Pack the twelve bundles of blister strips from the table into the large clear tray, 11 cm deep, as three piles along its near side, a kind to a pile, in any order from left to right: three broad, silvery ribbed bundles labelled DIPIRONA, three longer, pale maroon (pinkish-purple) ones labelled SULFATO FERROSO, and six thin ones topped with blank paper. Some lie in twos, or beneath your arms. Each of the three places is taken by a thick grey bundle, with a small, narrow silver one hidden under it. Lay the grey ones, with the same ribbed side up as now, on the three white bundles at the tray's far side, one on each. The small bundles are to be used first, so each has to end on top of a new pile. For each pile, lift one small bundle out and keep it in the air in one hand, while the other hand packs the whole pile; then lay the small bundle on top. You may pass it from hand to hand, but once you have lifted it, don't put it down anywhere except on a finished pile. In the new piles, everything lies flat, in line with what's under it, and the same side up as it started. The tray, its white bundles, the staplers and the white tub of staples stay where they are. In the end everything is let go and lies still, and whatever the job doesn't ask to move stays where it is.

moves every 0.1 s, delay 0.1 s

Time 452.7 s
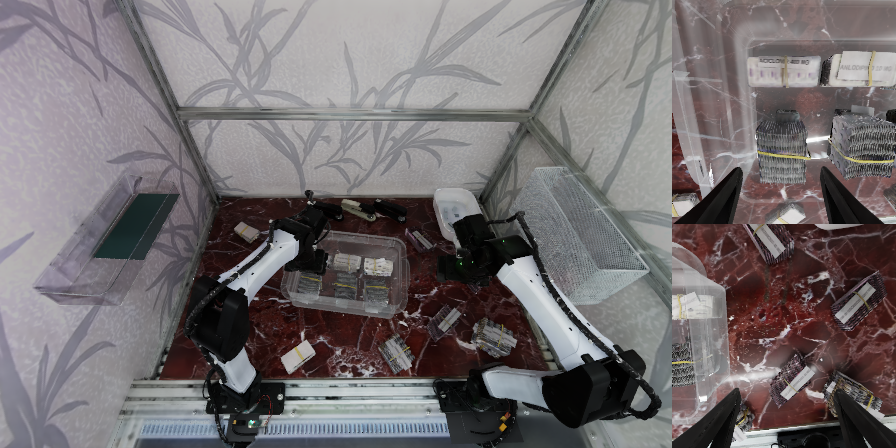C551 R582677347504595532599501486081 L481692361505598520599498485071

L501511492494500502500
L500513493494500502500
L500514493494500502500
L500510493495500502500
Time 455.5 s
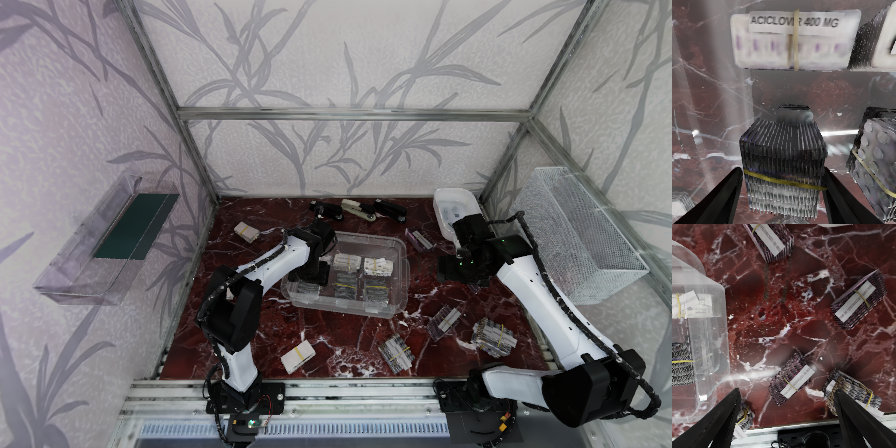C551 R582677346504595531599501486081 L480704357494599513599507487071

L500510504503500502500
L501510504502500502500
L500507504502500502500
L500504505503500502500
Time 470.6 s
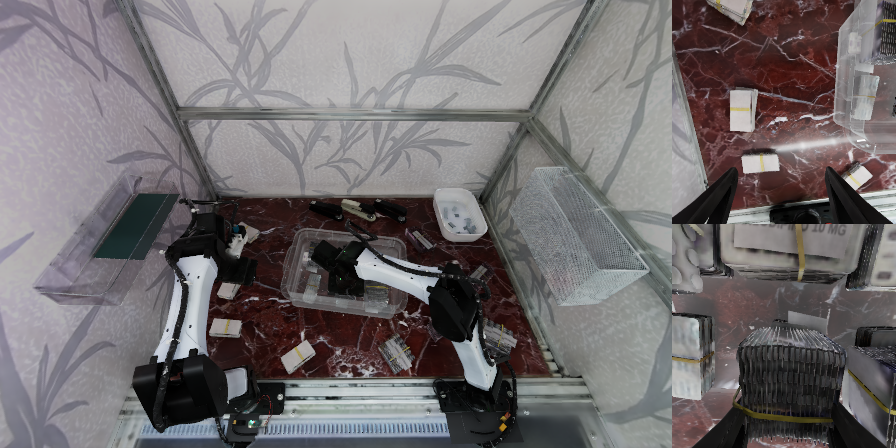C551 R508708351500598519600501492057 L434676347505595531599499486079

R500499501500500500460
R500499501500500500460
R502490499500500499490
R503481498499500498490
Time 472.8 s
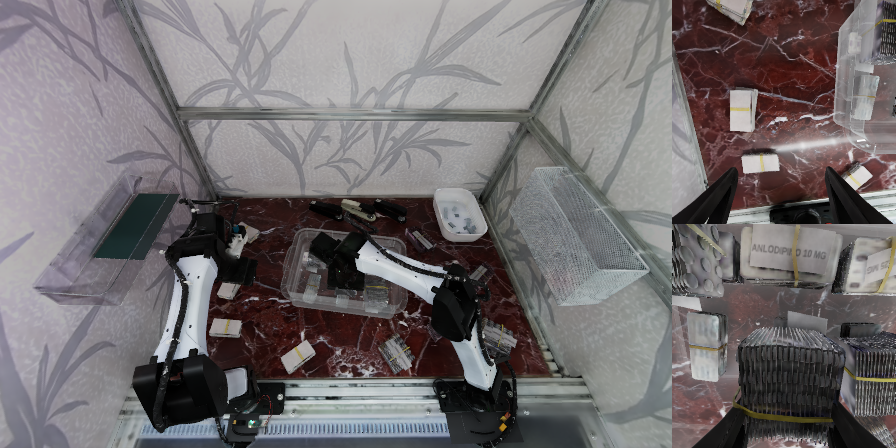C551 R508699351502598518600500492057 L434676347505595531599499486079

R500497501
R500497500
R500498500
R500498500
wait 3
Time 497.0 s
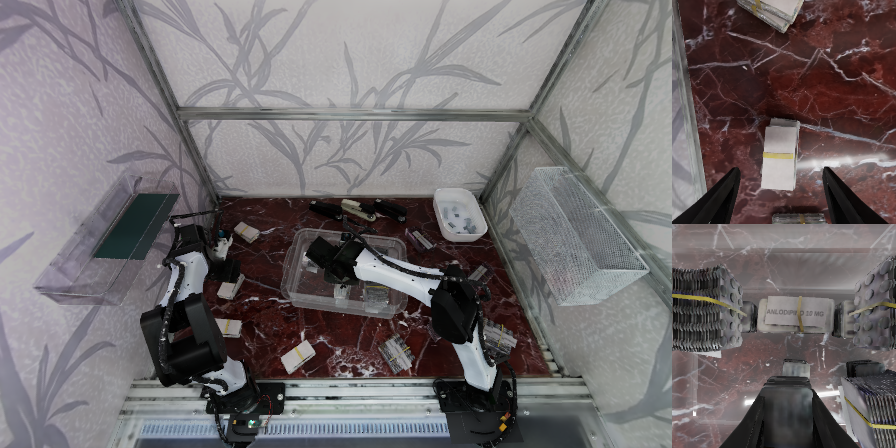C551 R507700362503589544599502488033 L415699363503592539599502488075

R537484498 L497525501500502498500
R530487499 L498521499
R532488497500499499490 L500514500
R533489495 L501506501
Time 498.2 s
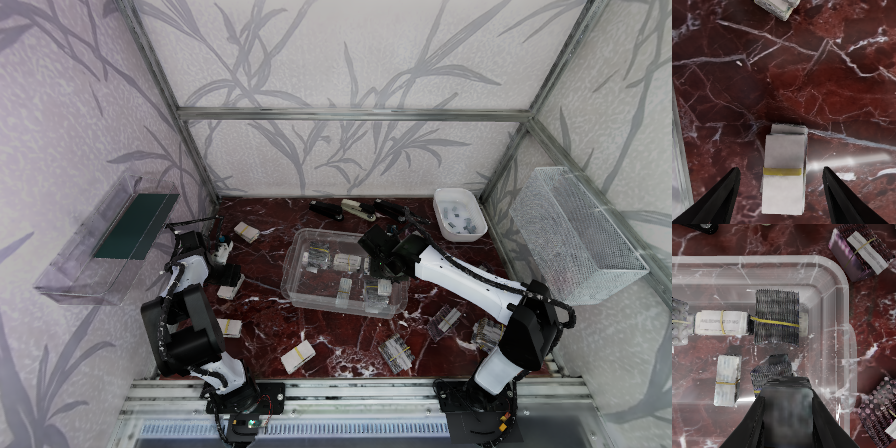C551 R538685357505589546599502487033 L414706364505592539599500486075

R542496489498498497490
R532497491498498498490
R531496491499498498490
R530498491498497498490
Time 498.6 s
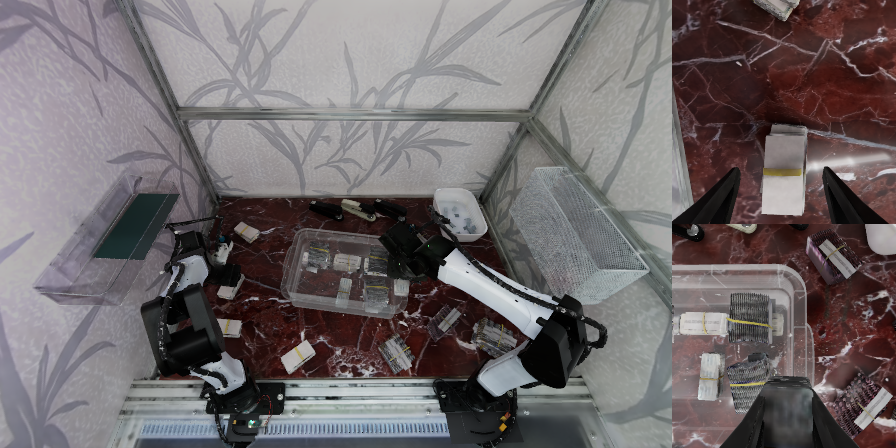C551 R549681355505589546599502486033 L414706364505592539599500486075

R534499490498498497490
R531498491498498498490
R524499492498498498490
R519503493498498498490
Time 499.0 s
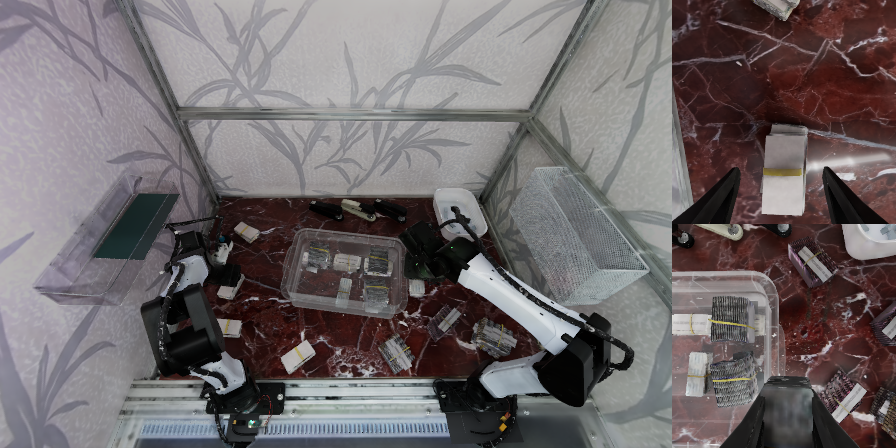C551 R559677353505588547599502485033 L414706364505592539599500486075

R515505494498498498490
R513506495498498498490
R511505497
R510505497498499499490
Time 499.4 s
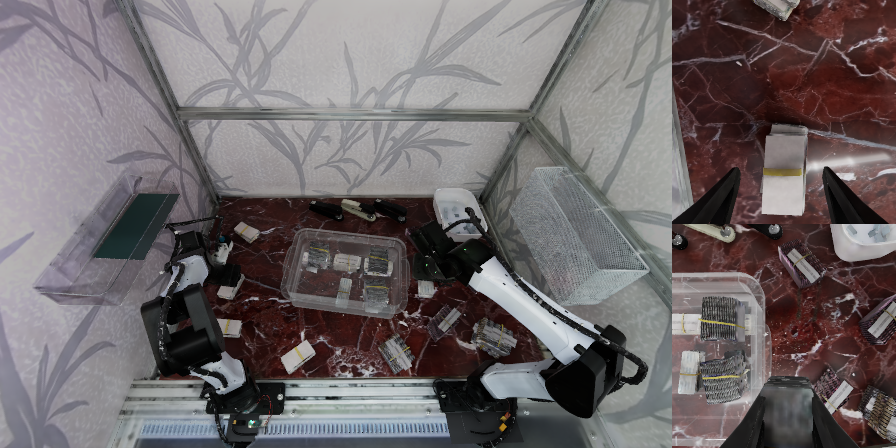C551 R564676352506588547599501485033 L414706364505592539599500486075

R510505497
R510505497
R508506497499499499490
R505507498
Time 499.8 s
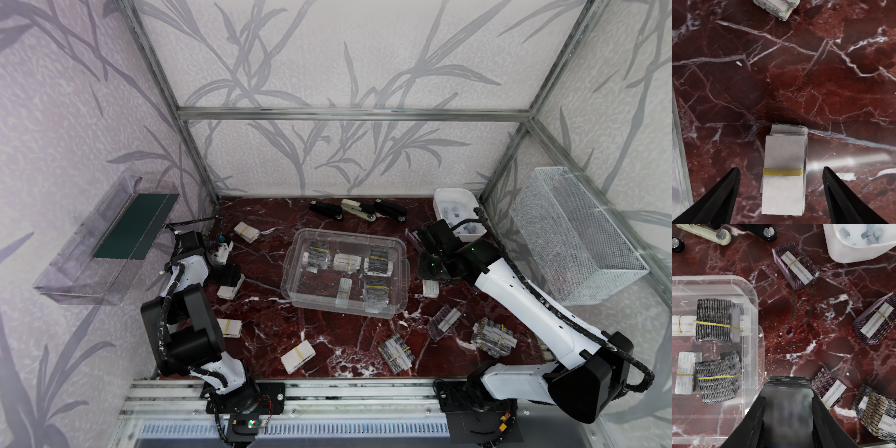C551 R567675351506588547599501485033 L414706364505592539599500486075

R502508498
R501508500
R501508500
R501508500
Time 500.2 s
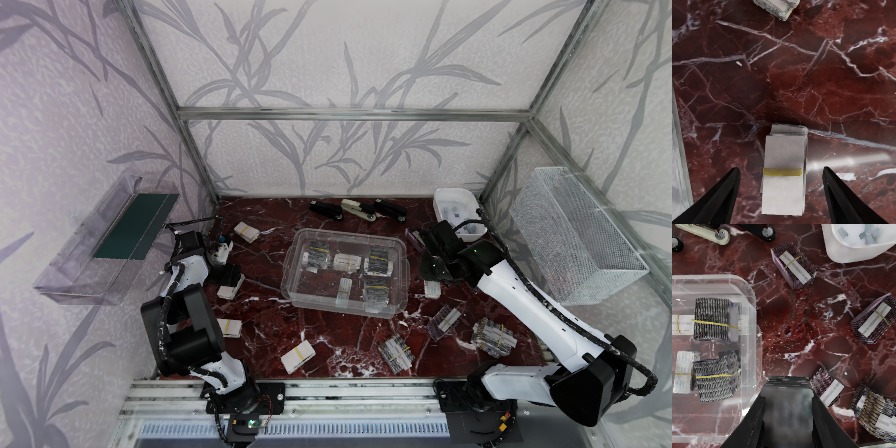C551 R567675351506588547599501485033 L414706364505592539599500486075

R500505501
R499502502
R498501503
R499501502
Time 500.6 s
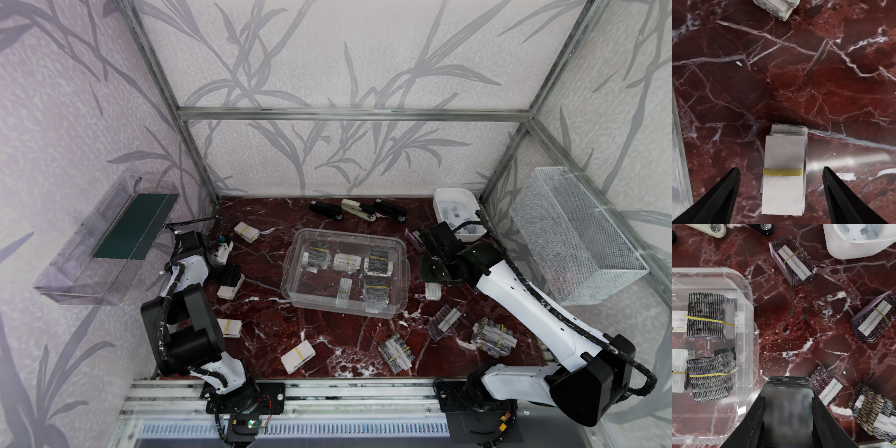C551 R568676350507588546599500486033 L414706364505592539599500486075

hold
hold
hold
hold
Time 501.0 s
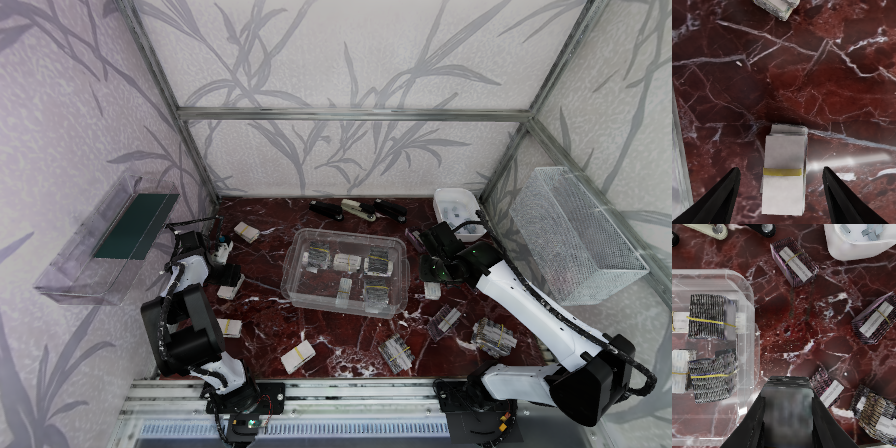C551 R567676351506588547599500486033 L414706364505592539599500486075

hold
L501506501501502500500
L502511502501504501500
L502513503502505501500
L502514502501504500500
L502511502502503500500
L502510501
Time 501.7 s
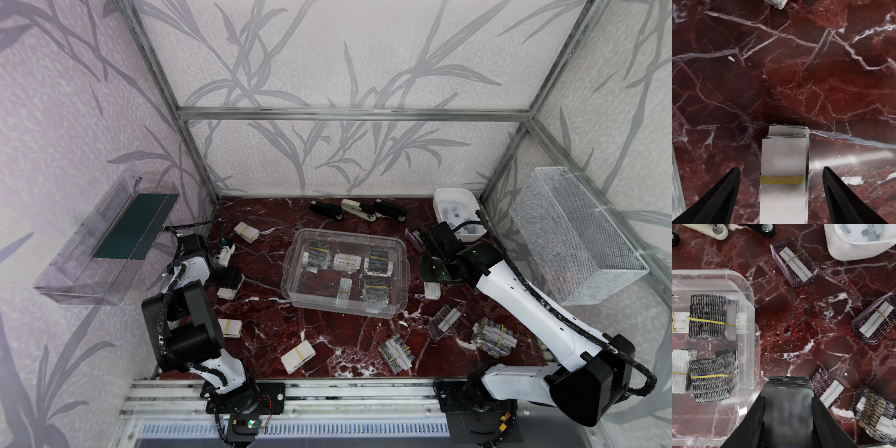C551 R567676351506588547599500486033 L414710364506592538599501483075

L503510500501501499500
L503510501
L502509501
L503507500
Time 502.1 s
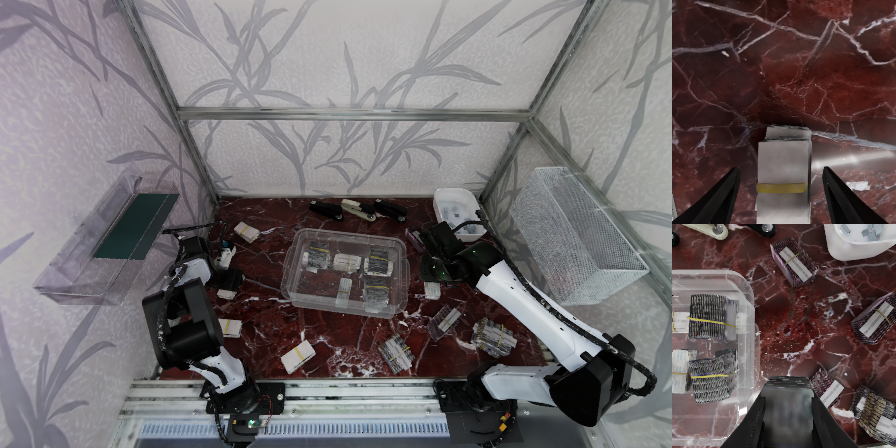C551 R567676351506588547599500486033 L414713363506592538599501483075

L503504501
L502502502
L502502502
L502502501
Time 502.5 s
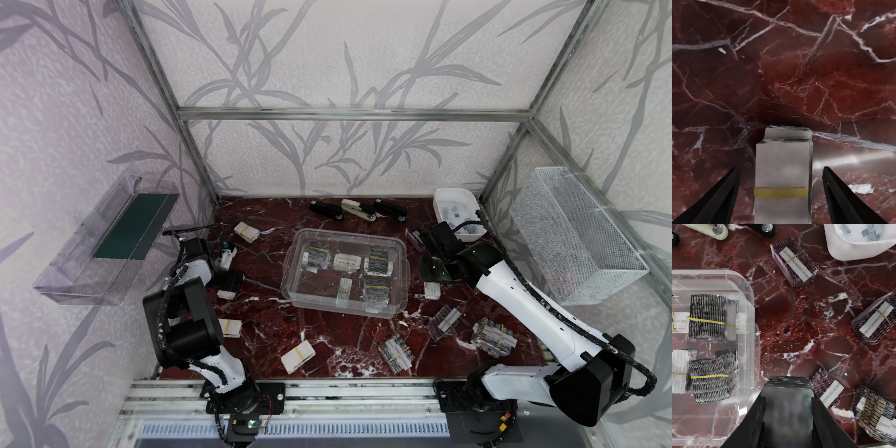C551 R567676351506588547599500486033 L414714363506592538599501483075

L502502501
L502502500
L502501500
hold
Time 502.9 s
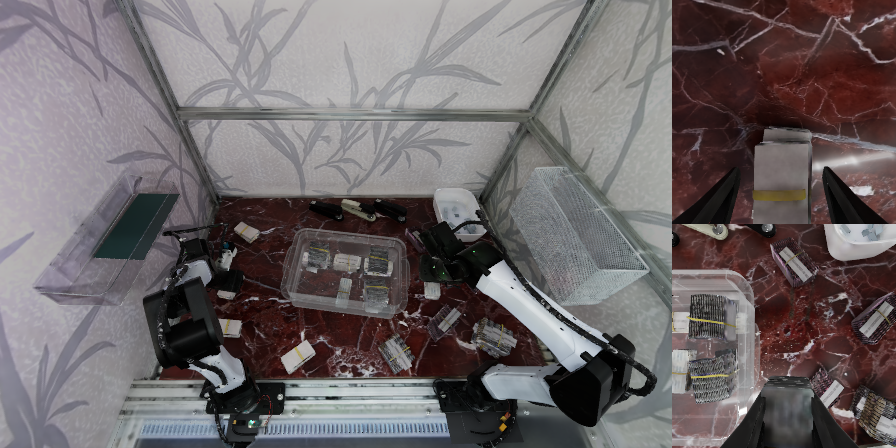C551 R567676351506588547599500486033 L414714363507592539598500483075

hold
hold
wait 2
L500500500500500500460
L500500500500500500460
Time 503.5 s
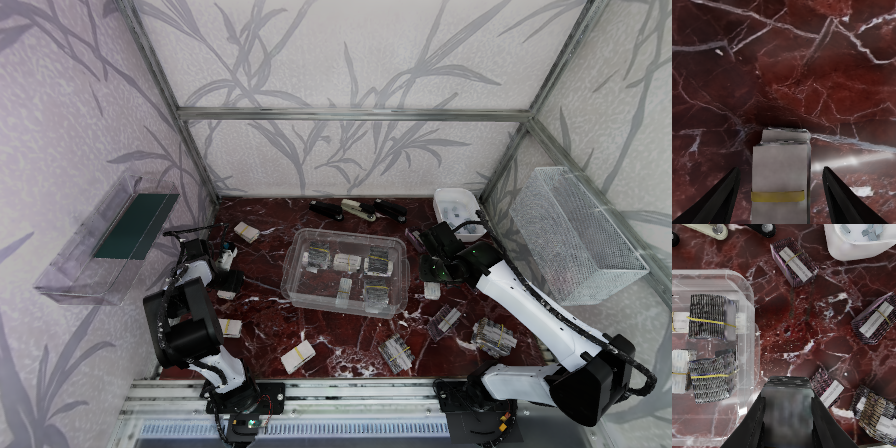C551 R567676351506588547599500486033 L415714363507592539598500482065

L500500500500500500460
L500500500500500500460
L500500500500500500460
L500500500500500500460
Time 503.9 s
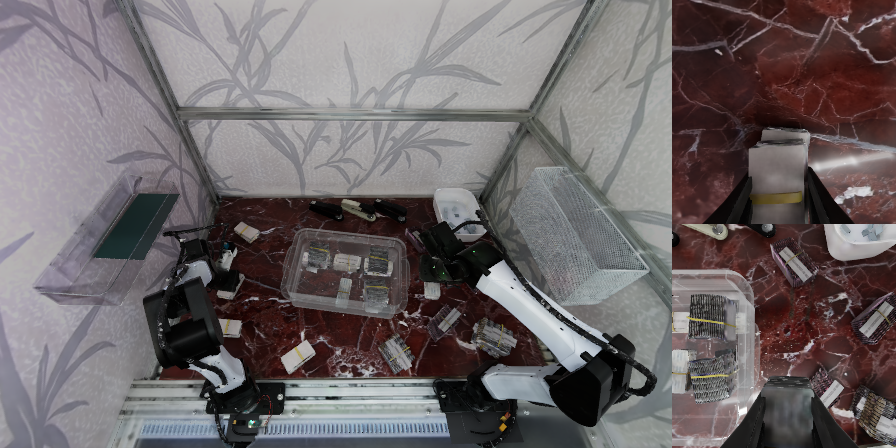C551 R567676351506588547599500486033 L415714363507592539598500482044

L501492498498500500490
L502483495
L501474498
L498464502501500501490
L497467505503500502490
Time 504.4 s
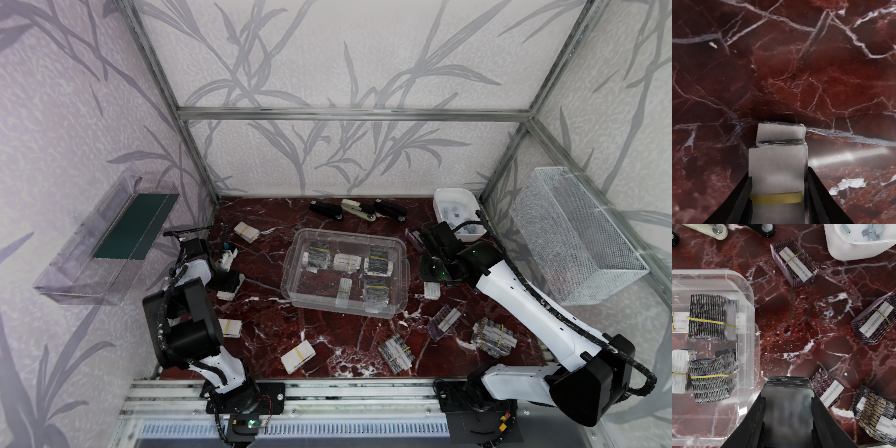C551 R567676351506588547599500486033 L415713362508593536598498482044

L498475503503500502490
L500486500
L500489500
L499488501
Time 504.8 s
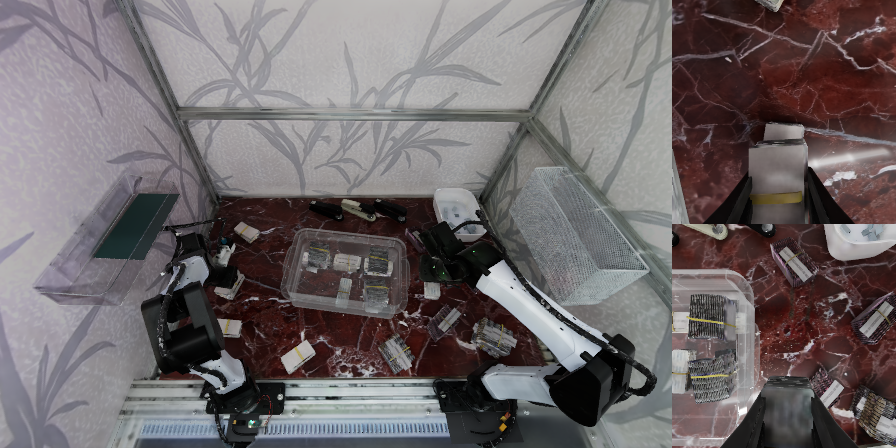C551 R567677351506588547599500486033 L415708363508592537598499482044

L499488502
L499488503
L498490503
L499495502
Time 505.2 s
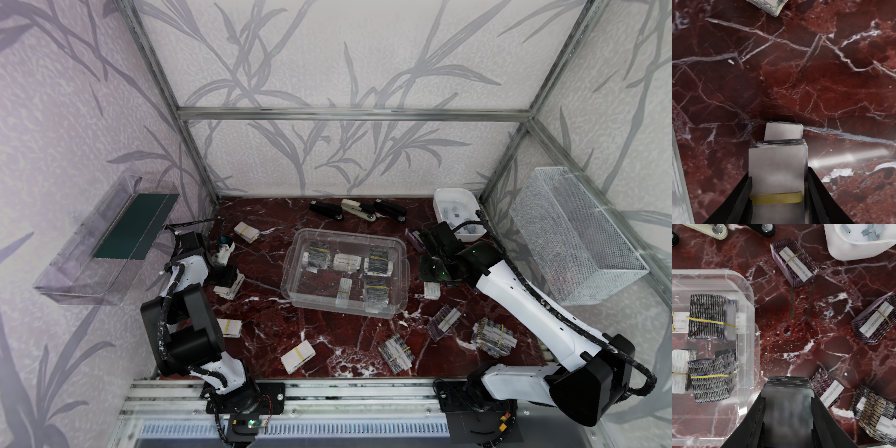C551 R567677351506588547599500486033 L415706363507592538598500482044

hold
hold
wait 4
L508490498498498499490
L518480496497496499490
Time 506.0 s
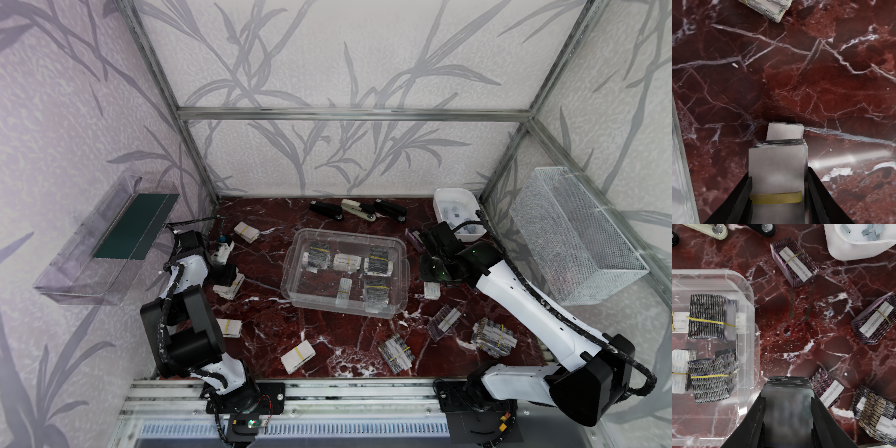C551 R567677351506588547599500486032 L414705363507592539598500483044

L531474496497495499490
L539473496498495499490
L540477495498494498490
L527487495497493498490
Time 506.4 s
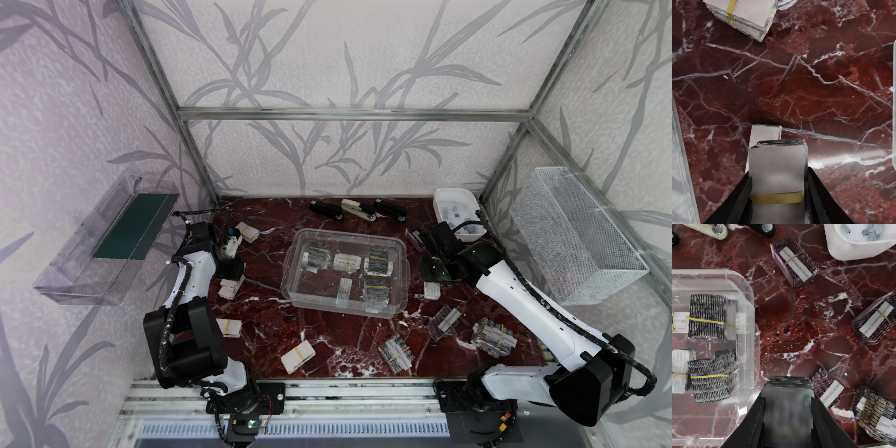C551 R567677351506588547599500486032 L424697364506592539598501482044

L526488495497493498490
L528486496498494499490
L536482498499495499490
L528484498500495499490
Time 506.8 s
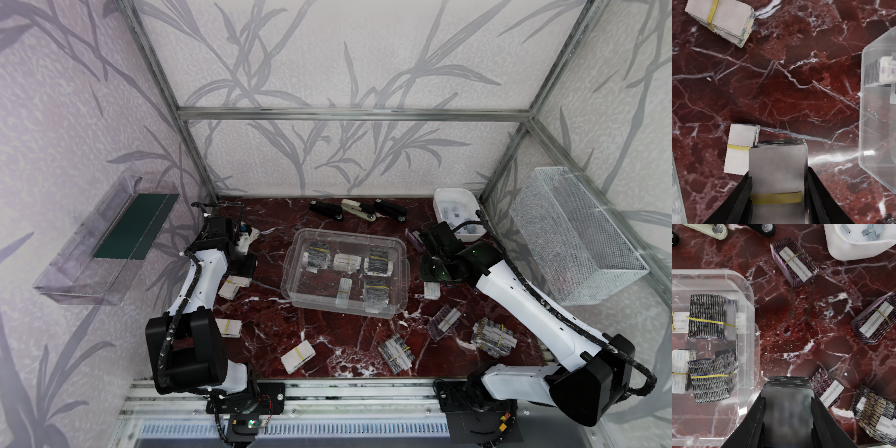C551 R567677351506588547599500486032 L434692363506593537599500484044

L528485498500494499490
L529487498499494500490
L537485499499495500490
L528487500500495500490
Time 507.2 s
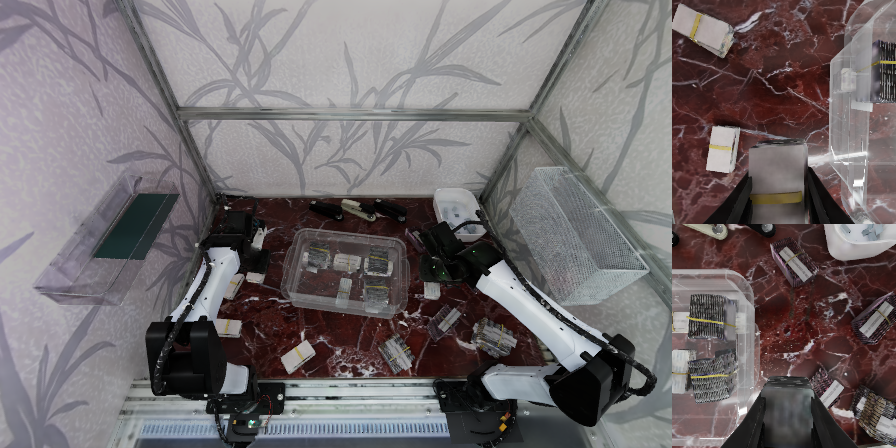C551 R567677351506588547599500486032 L446687363507592538599499484044

L527491499500493500490
L529495498499493500490
L538494499500494500490
L530495501500495500490
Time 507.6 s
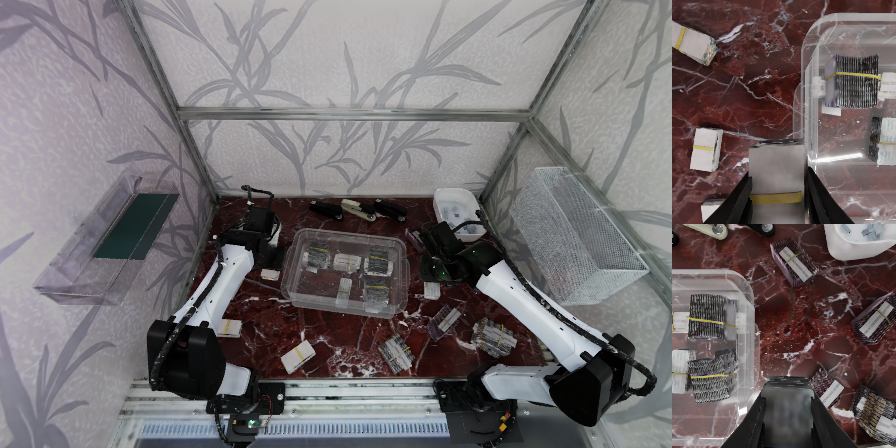C551 R567677351506588547599500486032 L457682363507592539599499485044

L529503502499494500490
L530510501499494501490
L538514500499496501490
L528511502500496500490
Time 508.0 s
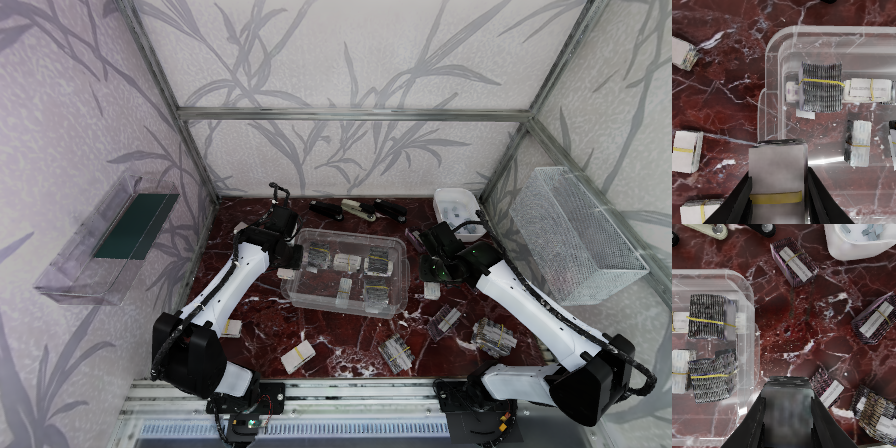C551 R567677351506588547599500486032 L469681362507591540599498485044

L524516506502495499490
L525521509503495499490
L526525509503497499490
L524539506
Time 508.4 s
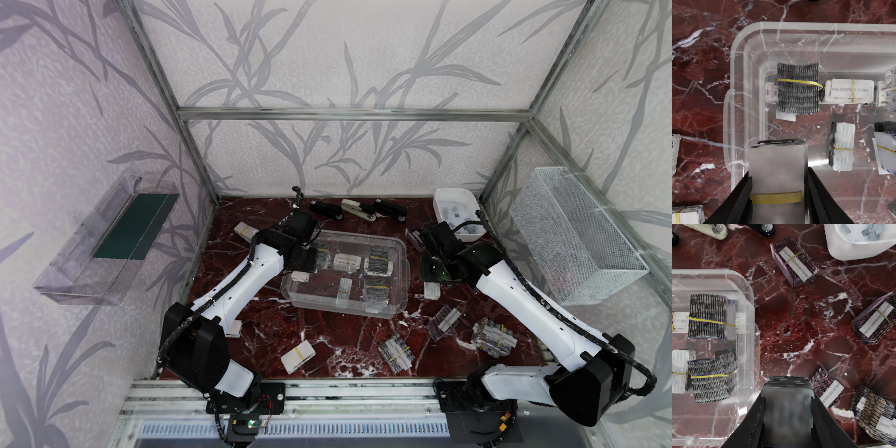C551 R568677351506588547599500486032 L479684362509591541599497485044

L517547507501497500490
L516551508502497500490
L513539508503498500490
L509536508503498500490
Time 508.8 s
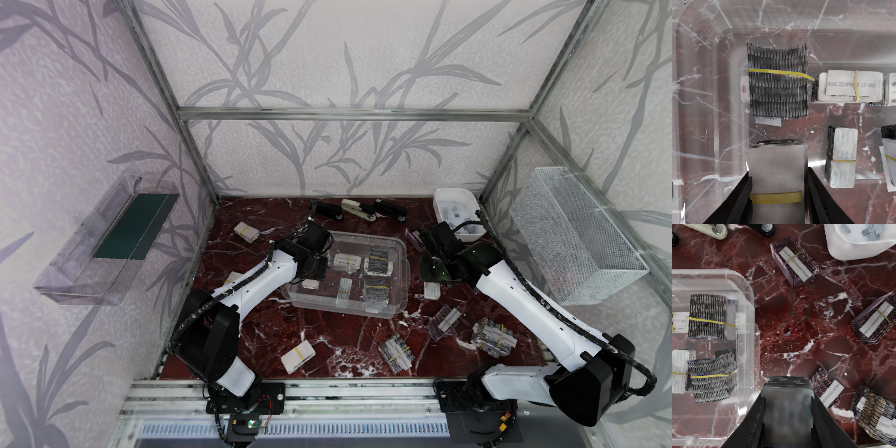C551 R568677351506588547599500486032 L485696362509591539599497485044

L506534508503498500490
L503538505
L502538503
L502529502
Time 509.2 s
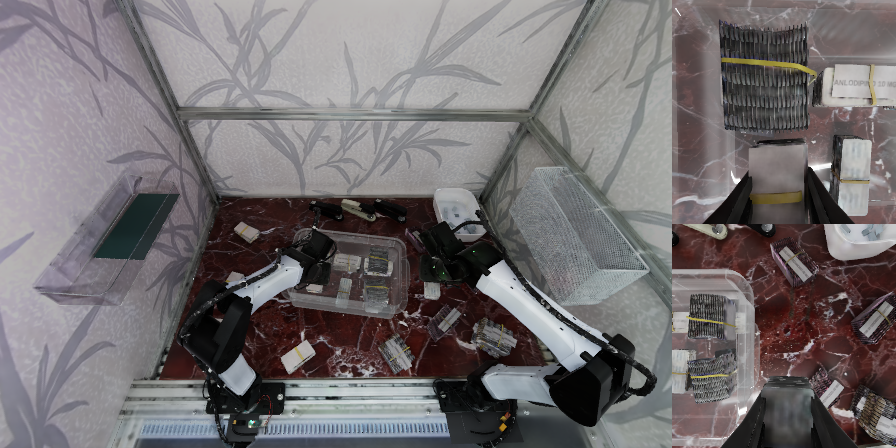C551 R568677351506588547599500486032 L486705363509591540599497485044

L501523501501499502490
L499521500
L498522497499499503490
L496523495498499503490
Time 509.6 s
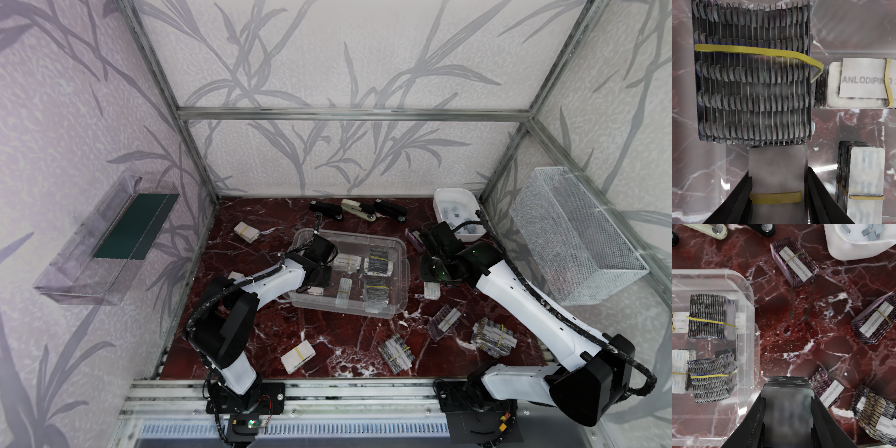C551 R568677351506588547599500486032 L487709364510591541599496485044

L496523495498499503490
L496522495498499503490
L496522495498499503490
L496520495498499503490
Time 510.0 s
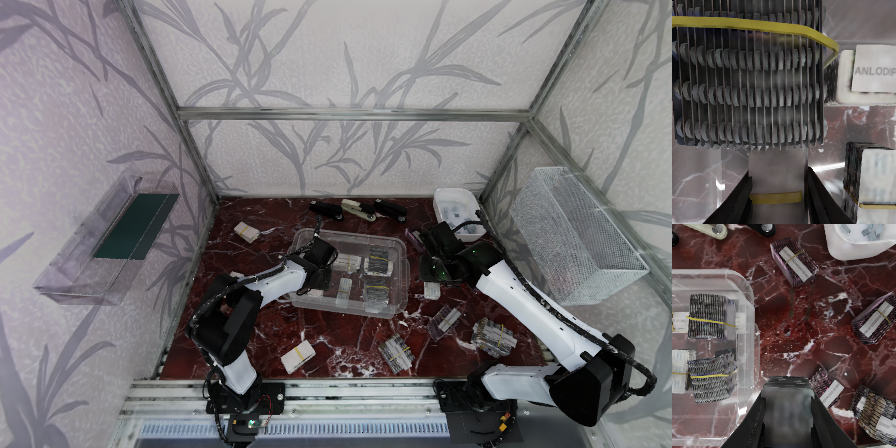C551 R568677351506588547599500486032 L487713363509591540599497485044

L496518495498499503490
L496515495498499503490
L496514495498499503490
L496514495498499503490
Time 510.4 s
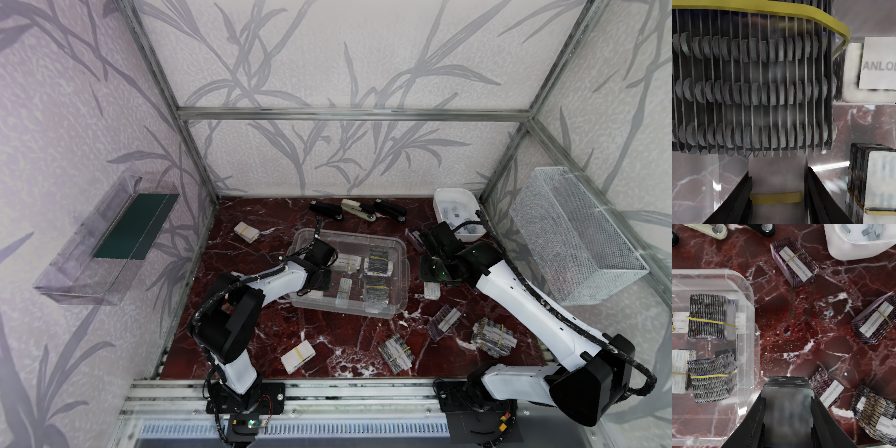C551 R568677351506588547599500486032 L487714363509591540599497485044

L496514495498499503490
L496514495498499503490
L496512496
L498507497
hold
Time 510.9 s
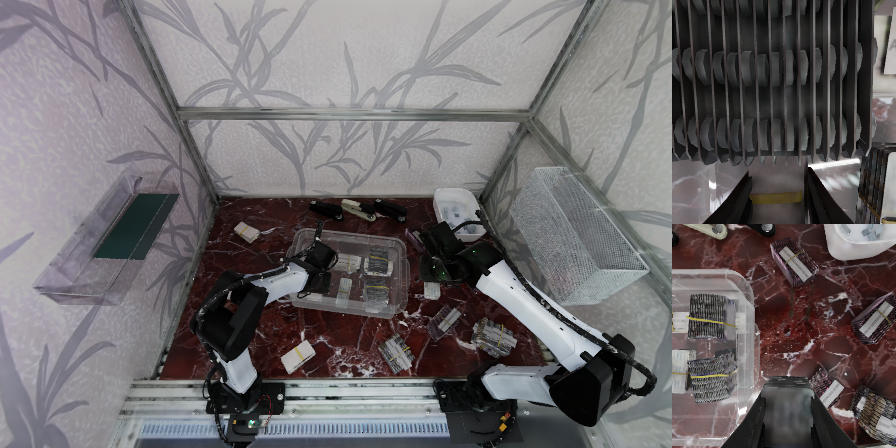C551 R568677351506588547599500486032 L486717362506592538599499485044

hold
hold
hold
hold
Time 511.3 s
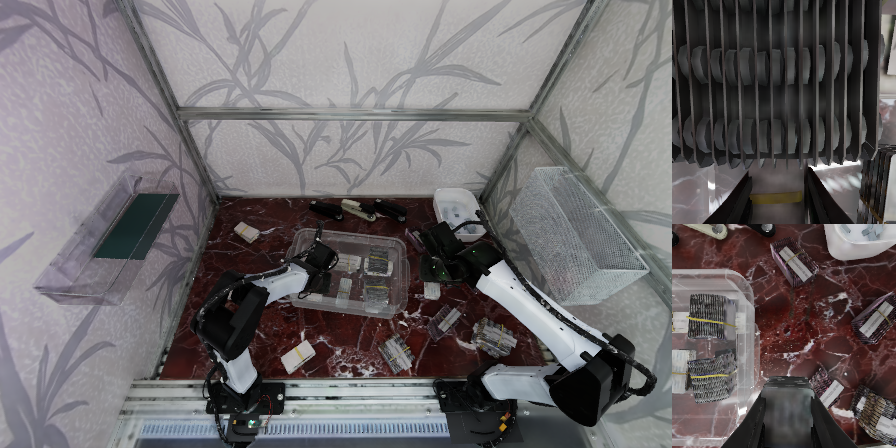C551 R568677351506588547599500486032 L486717362506592539599499486044

hold
L499500500500500500516
L500500500500500500516
L500500500500500500514
hold
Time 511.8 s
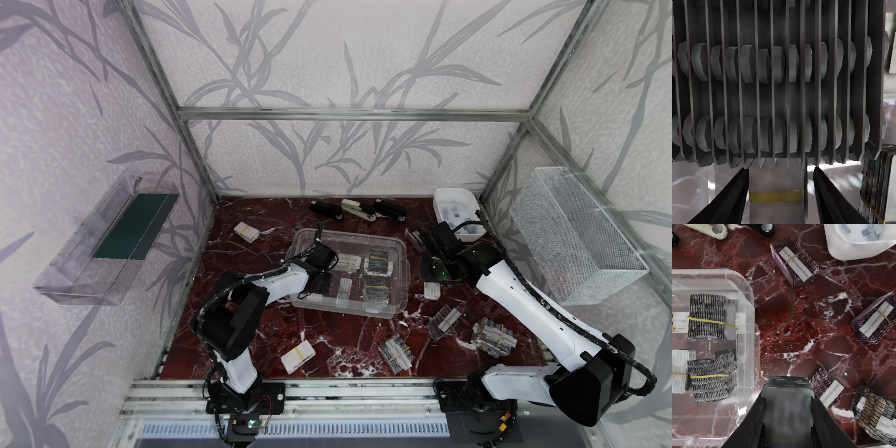C551 R568677351506588547599500486032 L486717362506592539599500486059

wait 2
L497487496498500501500
L494474492496500502500
L494453491496500502500
L496432494
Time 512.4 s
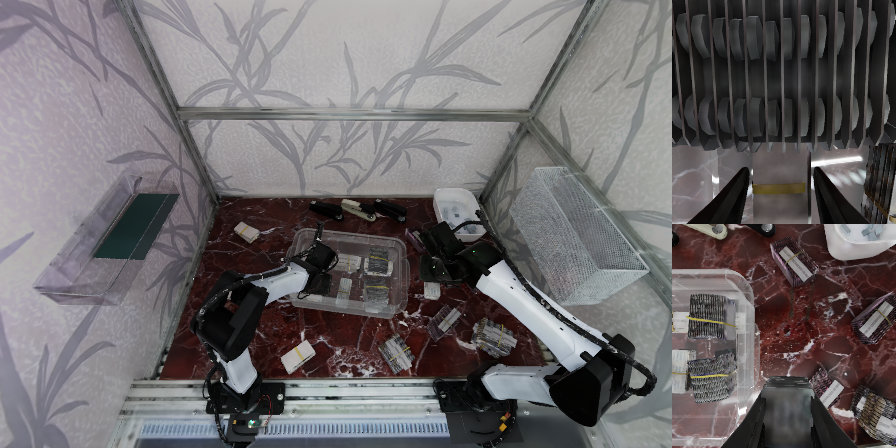C551 R568677351506588547599500486032 L485716360504593536599501486059

L492424495500501500500
L485428491499502500500
L473445488497503501500
L466457489495504501500
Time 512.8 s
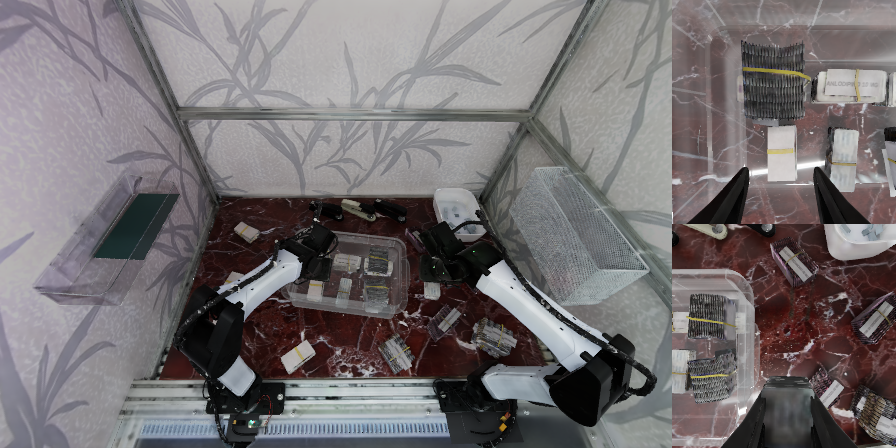C551 R568677351506588547599500486032 L485694362506592540599500485059

L458471491495504501505
L457478493496505500505
L462483493497506499500
L463487494498507499506
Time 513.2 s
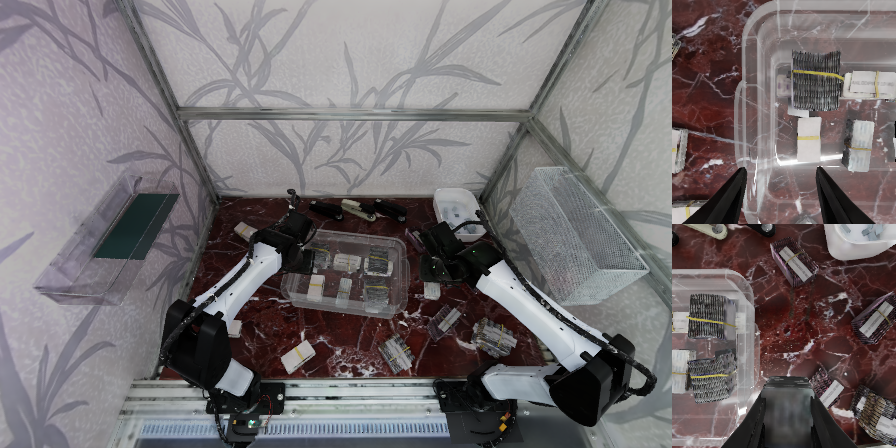C551 R568677351506588547599500486032 L471686362504593537599501487063

L463491494498507498506
L461495495498507498500
L460500494498506499500
L462504494499507499500
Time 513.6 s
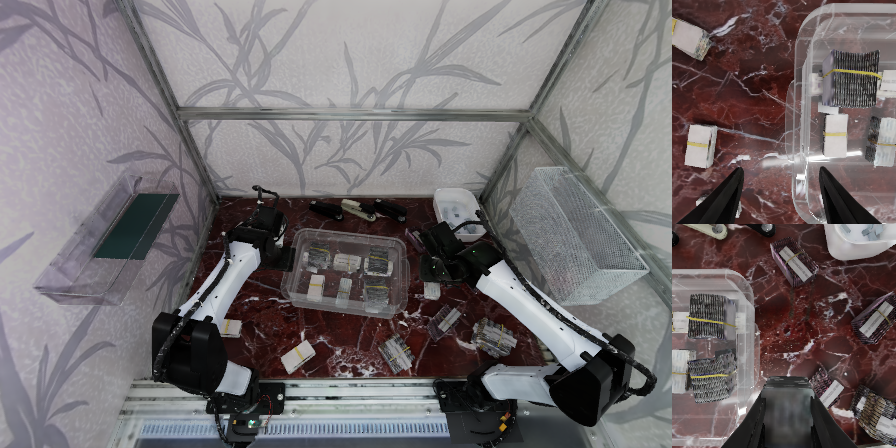C551 R568677351506588547599500486032 L456684363504593536599501487069

L463506495499507499500
L464508497500506499500
L466509500502506499500
L467513501502506499500
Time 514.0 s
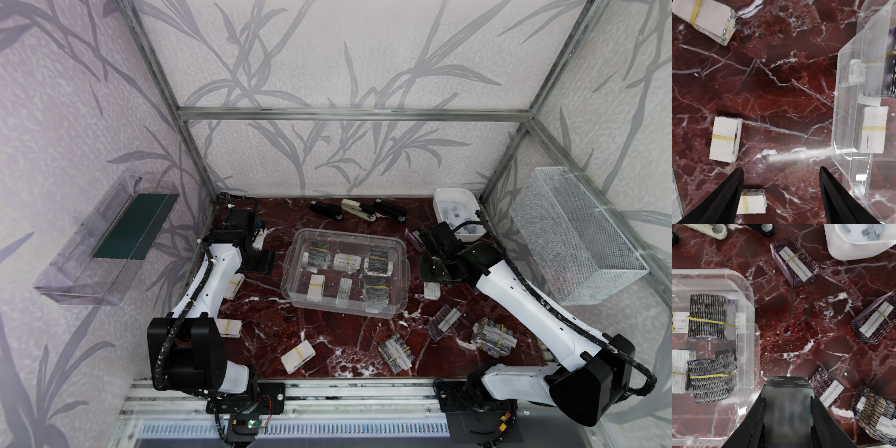C551 R568677351506588547599500486032 L441688361502595532599502488069

L480508503502506498500
L480510504502506498500
L477515504502506499500
L470522502501505499500
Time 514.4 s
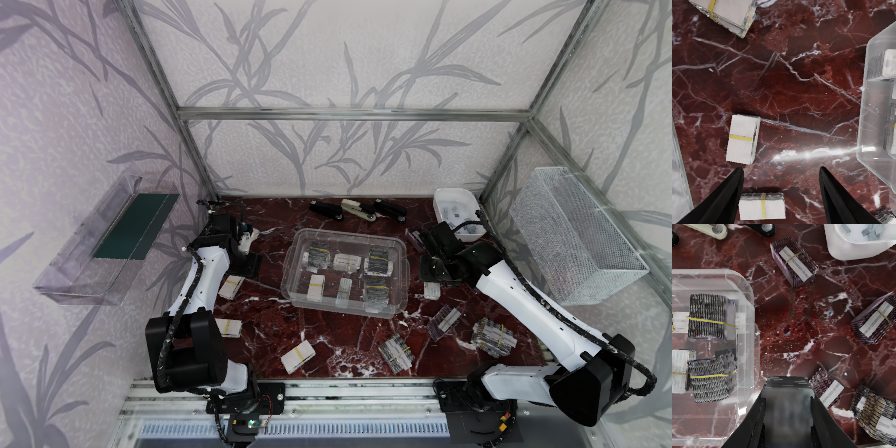C551 R568677351506588547599500486032 L432692361502595532599502487069

L478516502501504499500
L479515504501505498500
L479514505502505498500
L477517504502504498500
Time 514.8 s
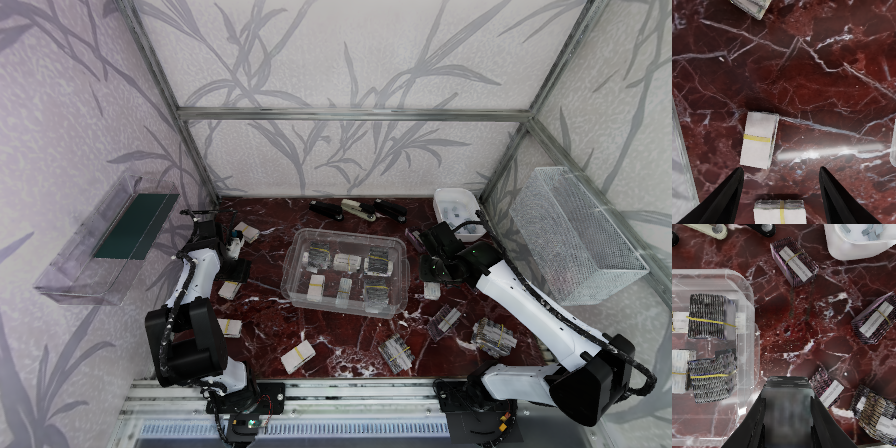C551 R568677351506588547599500486032 L423698361501595531599503487069

L479517502501503498500
L489510503502504498500
L494509503502504498500
L497509501501503497500
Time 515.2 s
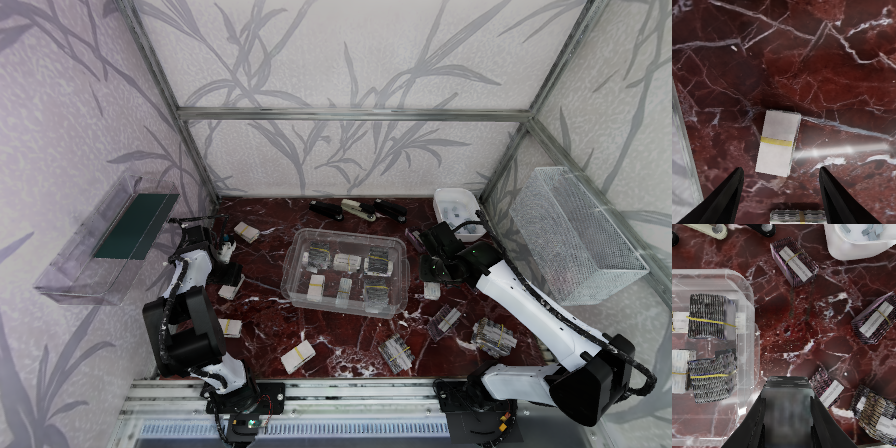C551 R568677351506588547599500486032 L416704361500595530599503487069

L498511500501502497500
L498511499500501496500
L499509499501501497500
L498508500501501497500
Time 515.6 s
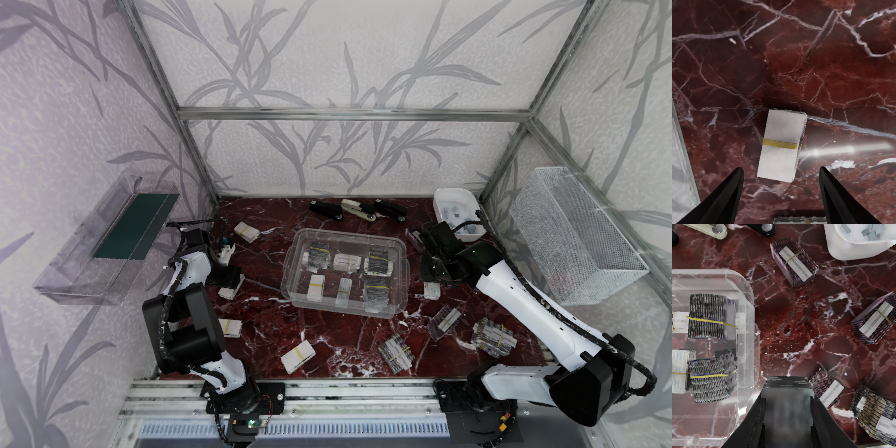C551 R568677351506588547599500486032 L414707360501596529599503487069

L499508500501502497500
L498509500500502496500
L499507500500502496500
L501504500501502497500
